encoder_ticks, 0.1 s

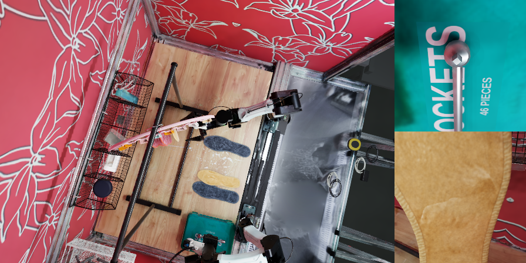R joints 28 95 46 50 -5 0, 433 -73 230, 85 52 1, 52 -85 0, 91. L joints 29 79 66 -78 -1 27, 187 414 134, -1 -1 -100, 5 -100 1, 62. Camera 350 20 1314, 3 -9 -100, -96 -27 0
2363,3128,2569,2611,1995,2049,91,2378,2946,2802,1156,2037,2355,62

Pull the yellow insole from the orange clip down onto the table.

2365,3217,2677,2568,1967,2060,82,2378,2946,2802,1156,2037,2355,62
